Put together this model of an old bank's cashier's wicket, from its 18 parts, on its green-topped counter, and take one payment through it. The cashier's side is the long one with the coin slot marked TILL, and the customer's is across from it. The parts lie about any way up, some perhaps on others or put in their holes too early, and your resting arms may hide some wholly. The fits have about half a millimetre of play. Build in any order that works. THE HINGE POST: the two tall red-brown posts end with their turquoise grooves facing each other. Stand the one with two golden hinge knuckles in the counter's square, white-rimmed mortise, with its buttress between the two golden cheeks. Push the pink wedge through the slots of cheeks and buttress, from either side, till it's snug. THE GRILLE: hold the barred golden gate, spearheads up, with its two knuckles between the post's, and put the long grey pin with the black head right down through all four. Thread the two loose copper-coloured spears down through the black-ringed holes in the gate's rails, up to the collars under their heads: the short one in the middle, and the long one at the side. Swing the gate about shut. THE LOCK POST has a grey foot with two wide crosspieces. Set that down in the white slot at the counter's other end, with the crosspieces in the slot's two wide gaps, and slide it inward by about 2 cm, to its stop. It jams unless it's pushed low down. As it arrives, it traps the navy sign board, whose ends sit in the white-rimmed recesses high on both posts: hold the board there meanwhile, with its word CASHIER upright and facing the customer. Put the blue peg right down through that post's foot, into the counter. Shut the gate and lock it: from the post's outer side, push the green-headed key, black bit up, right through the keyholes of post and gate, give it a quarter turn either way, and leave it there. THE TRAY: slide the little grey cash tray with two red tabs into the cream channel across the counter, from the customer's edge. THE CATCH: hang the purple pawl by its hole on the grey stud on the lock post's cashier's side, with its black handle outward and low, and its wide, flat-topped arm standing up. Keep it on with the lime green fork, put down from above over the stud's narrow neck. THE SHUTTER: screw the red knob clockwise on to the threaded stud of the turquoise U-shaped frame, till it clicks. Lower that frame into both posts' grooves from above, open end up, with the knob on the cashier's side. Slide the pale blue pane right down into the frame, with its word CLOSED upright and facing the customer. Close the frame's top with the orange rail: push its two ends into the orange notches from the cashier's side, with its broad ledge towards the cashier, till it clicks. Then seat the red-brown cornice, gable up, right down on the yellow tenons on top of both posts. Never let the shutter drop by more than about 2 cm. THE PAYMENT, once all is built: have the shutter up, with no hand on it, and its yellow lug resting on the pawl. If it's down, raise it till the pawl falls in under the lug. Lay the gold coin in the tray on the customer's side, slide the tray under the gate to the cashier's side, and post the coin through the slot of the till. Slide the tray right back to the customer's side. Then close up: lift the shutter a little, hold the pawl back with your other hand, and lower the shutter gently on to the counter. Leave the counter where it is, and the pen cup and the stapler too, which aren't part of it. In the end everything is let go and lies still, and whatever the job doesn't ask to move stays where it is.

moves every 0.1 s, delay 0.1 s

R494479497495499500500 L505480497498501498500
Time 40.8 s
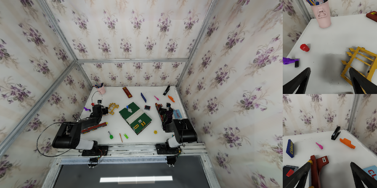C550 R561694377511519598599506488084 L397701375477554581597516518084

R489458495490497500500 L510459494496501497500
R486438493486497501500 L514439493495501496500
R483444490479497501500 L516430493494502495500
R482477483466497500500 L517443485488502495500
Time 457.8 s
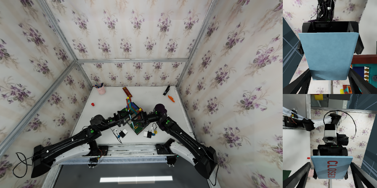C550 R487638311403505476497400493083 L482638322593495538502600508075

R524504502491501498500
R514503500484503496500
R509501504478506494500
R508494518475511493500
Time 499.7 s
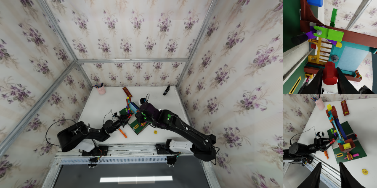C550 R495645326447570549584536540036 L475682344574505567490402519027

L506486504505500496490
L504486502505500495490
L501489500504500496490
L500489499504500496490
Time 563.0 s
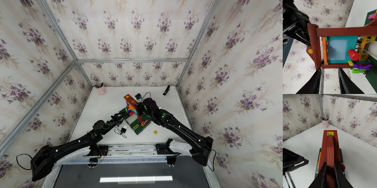C550 R489643348438543565572501569014 L468660336574499568499600503036

R501516499496500496490
R501516499496500496490
R501516499496500496490
R501516499496500496490
R501516499496500496490
R501516499496500496490
R501516499496500496490
R501516499496500496490
R501514499496500496490
R501512499496500496490
R501510499496500496490
R502508499496500496490
R502506498496500497490
R502504498496500497490
R502504498497500497490
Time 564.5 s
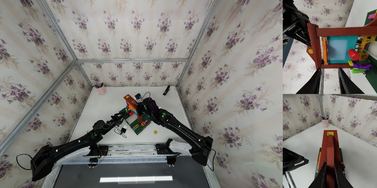C550 R489643348438544565572501569014 L468660336574499568499600503036

R502504499497500498490
R502503499
R502503499
R502503498
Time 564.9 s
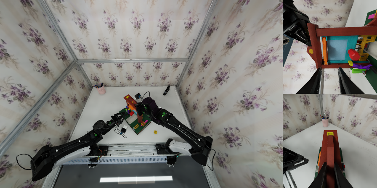C550 R489643348438545564572501569014 L468660336574499568499600503036

R502503498
R502503498
R502503498
R502503498
R502503498
R502503498
R502503498
R502503498
R501502499499500499528
R501500500500500500528
R501499500500500501521
hold
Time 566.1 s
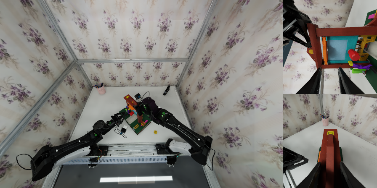C550 R489644348438546564572500569040 L468660336574499568499600503036

R507496493
R514490485
R520485478
R525480475
R532474479494506504516
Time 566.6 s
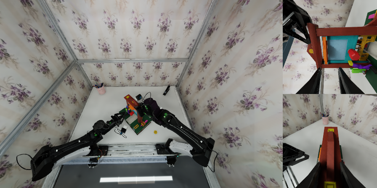C550 R494644344439549563572500569040 L468660336574499568499600503036

R536468484489510506516
R538468488486513508509
R537468490485516511500
R532472490486516513500
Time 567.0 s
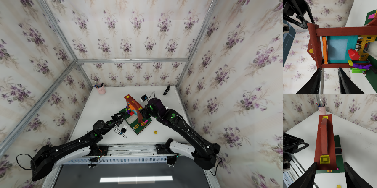C550 R504644339447562558577507563055 L468660336574499568499600503036

R528475491487517514500
R524480493488517514500
R521482494489518514500
R517484496491518513500
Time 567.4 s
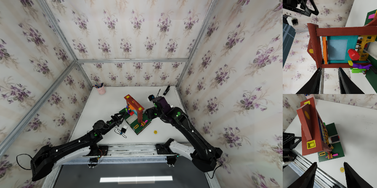C550 R515648335456575550587520545055 L468660336574499568499600503036

R515485498492518513500
R513488500492519513500
R512491503493519512500
R510495504493519511500
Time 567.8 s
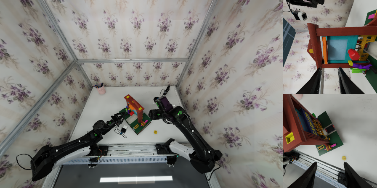C550 R523654330464585539593530521055 L468660336574499568499600503036

R508499505492519511500
R507503505492519510500
R506505506492520509500
R505506507493520508500
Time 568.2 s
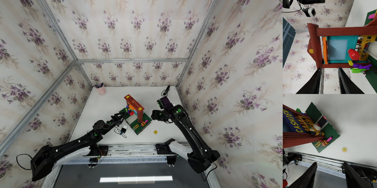C550 R527661328469590529595532500055 L468660336574499568499600503036

R505506509494520508500
R505508511494520508500
R504509512494520507500
R503510513494520506500
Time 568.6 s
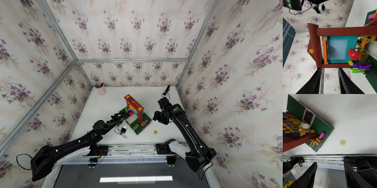C550 R531669325473595516592530476055 L468660336574499568499600503036

R502512513495520506500
R503514514495520505500
R503515515495520505500
R502516516495520505500
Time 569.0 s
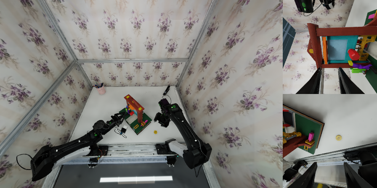C550 R535680322475597499585521451055 L468660336574499568499600503036

R502518517496520504500
R502519517496520503500
R502520518496520503500
R502522517496520502500
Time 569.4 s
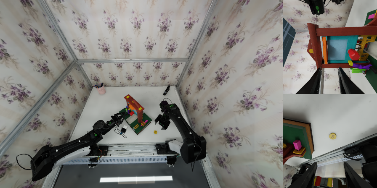C550 R537690319474595484574509433055 L468660336574499568499600503036

R502524517497520502500
R500514520502515502500
R500512521504513501500
R499511522505512501500
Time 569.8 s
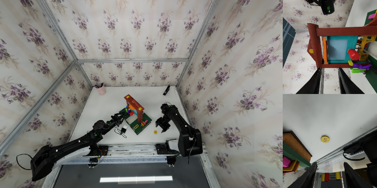C550 R538697317472592474564498423056 L468660336574499568499600503036

R500513519504512501500
R501511520505510500500
R498508522508507500500
R496506523511505500500
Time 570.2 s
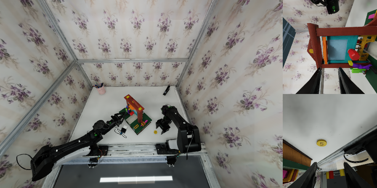C550 R539702315470590469557491418056 L468660336574499568499600503036

R495506522512503500500
R495505523512503500500
R495505523512502500500
R494504523512502500500
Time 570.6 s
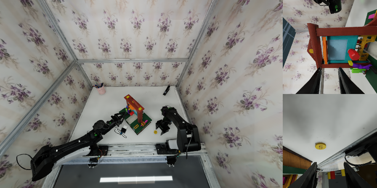C550 R538705314469590469555490417056 L468660336574499568499600503036

R495503523512501500500
R495500524512501500500
R496498524512502500500
R497498524512502500500
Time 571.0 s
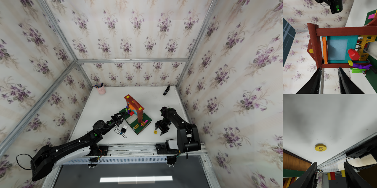C550 R538707314469590470555491417056 L468660336574499568499600503036

R497497523511502500500
R497497523511501500500
R497496521510501500500
R498495518509501500500
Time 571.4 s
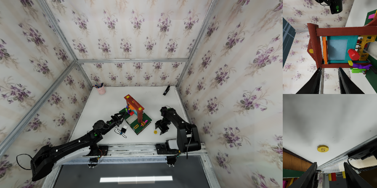C550 R537707316469591473554493416056 L468660336574499568499600503036

R499496514507500500500
R500497508504500500500
R501499503
hold
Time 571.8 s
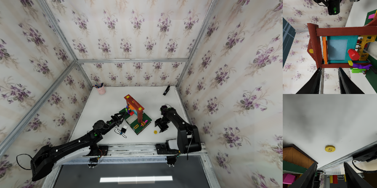C550 R537706320468592479553499415056 L468660336574499568499600503036

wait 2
R498509497
R495516496
R495517495
R495519493
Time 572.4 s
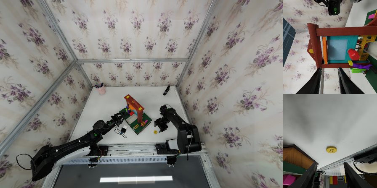C550 R536708320468593480554501416056 L468660336574499568499600503036

R495519494
R495520493
R497517493
R497515494
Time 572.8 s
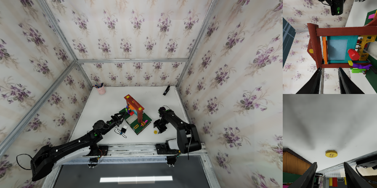C550 R534712319469593481554501416056 L468660336574499568499600503036

R497514494
R497514493
R498512492
R498512492
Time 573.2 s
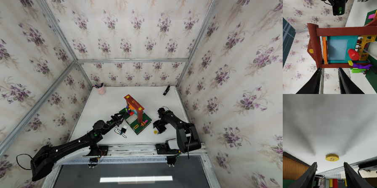C550 R534714319469593481554501416056 L468660336574499568499600503036

R497513492
R498511492
R498509492
R499507493
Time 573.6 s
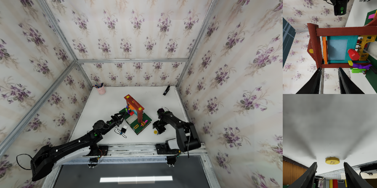C550 R533716319469593482554501416056 L468660336574499568499600503036

R499506492
R500506491497500501500
R500506491497500501500
R500505492497500501500
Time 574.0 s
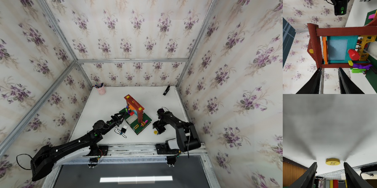C550 R533717319469593481554501416056 L468660336574499568499600503036

R499502496
hold
hold
hold
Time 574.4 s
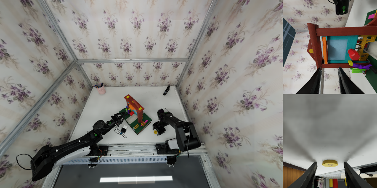C550 R533718317468593480554500416056 L468660336574499568499600503036

hold
hold
hold
R500500500500500500460
R500500500500500500460
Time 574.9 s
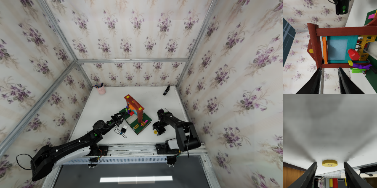C550 R533718317468593479554500416046 L468660336574499568499600503036

R500500500500500500463
R500500500500500500470
R500500500500500500470
R500500500500500500470
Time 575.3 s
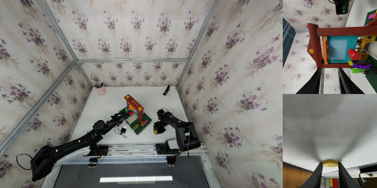C550 R533718317468593479554500416031 L468660336574499568499600503036

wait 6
R501493500
R501487500
R501476500
R500466502
R500471503
R501482499
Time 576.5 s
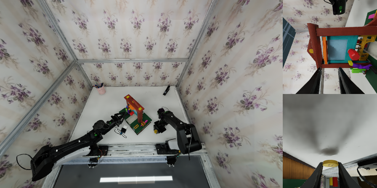C550 R533712318468593480554501416031 L468660336574499568499600503036

R502492496
R501494498
R501494500
R501495501
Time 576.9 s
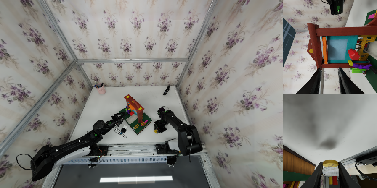C550 R533710317468592479554499416031 L468660336574499568499600503036

R500495502
R500496503
R500497502
hold
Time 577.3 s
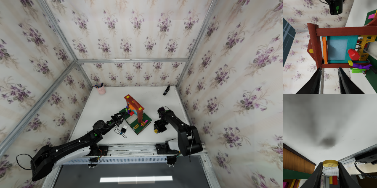C550 R533709317468592479554499416031 L468660336574499568499600503036

hold
hold
hold
R497483512
R493465523499501499490
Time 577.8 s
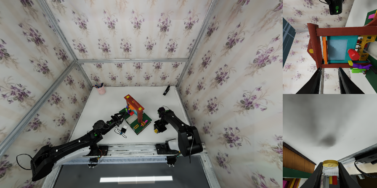C550 R533708317468593479554500416031 L468660336574499568499600503036

R489451531
R488450528495501498490
R486454520491500497490
R484456517489499496490
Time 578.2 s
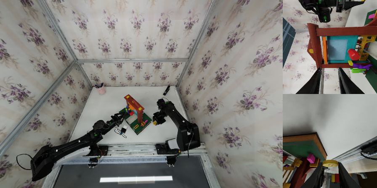C550 R529692331467593485554505416031 L468660336574499568499600503036

R481461518489498496490
R480465518489498496490
R479477520491499497490
R479486522493499497490
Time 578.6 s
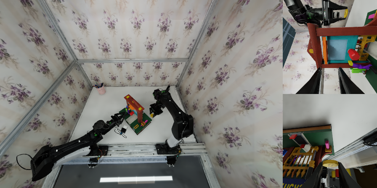C550 R521676343469593480558502419031 L468660336574499568499600503036

R481494519495500498490
R480501522496500498490
R479505524497500498490
R479508524497500499490
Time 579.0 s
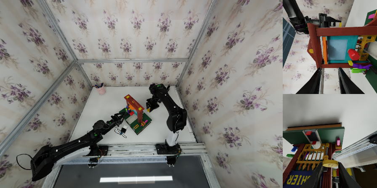C550 R515673352469593481559504420031 L468660336574499568499600503036

R478516524496499498490
R478522522494499498490
R477525522494499498490
R477533510492498497490
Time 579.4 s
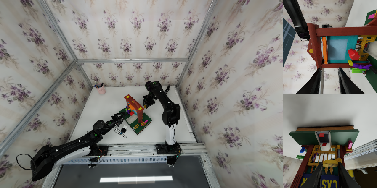C550 R508676362469593482561505421031 L468660336574499568499600503036

R478537500491497496490
R479536495491496496490
R480533498495497498490
R482530501499498500490
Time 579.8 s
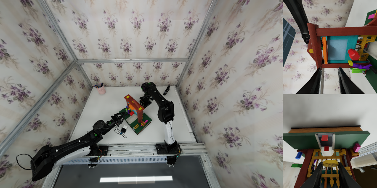C550 R502684362473593474565498424031 L468660336574499568499600503036

R485526503502498501490
R487522503
R489518503
R492517502
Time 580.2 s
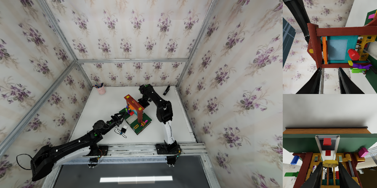C550 R498690362473593474567499426031 L468660336574499568499600503036

R494519500
R494519499
R493518499
R493517498
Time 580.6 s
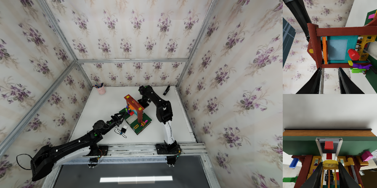C550 R498693362473593475567500426031 L468660336574499568499600503036

R494513499
R495510499
R496507500
R496507499
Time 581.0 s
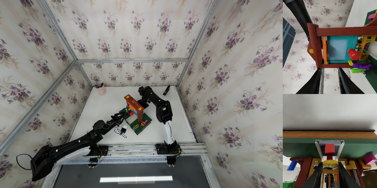C550 R497695363473593475568500426031 L468660336574499568499600503036

R497507498
R497507498
R497506498
R497503499
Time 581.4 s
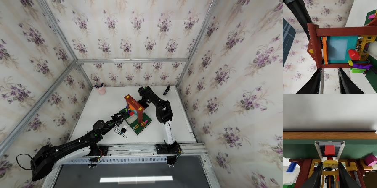C550 R496696362473593475567499426031 L468660336574499568499600503036

R498502500
hold
hold
hold
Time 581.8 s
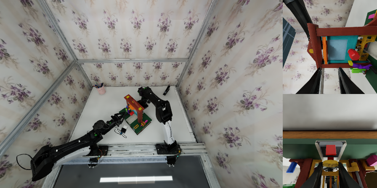C550 R496697362473593475567500426031 L468660336574499568499600503036

hold
R499505498
R497509496
R496510496500499500490
R496509498
R496507500
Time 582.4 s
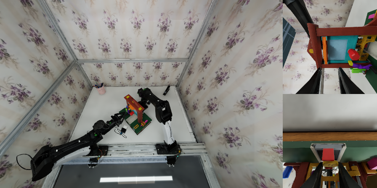C550 R496700360474593473567498426031 L468660336574499568499600503036

R497506501
R497505501
R497504501
R498502501
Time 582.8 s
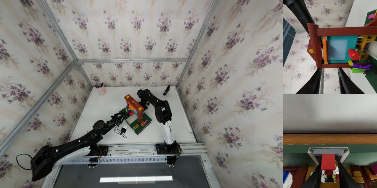C550 R495702360473593474567498426031 L468660336574499568499600503036

R498500501
R498500501
R498500501
R498500501
R498500501
R498500501
R498500501
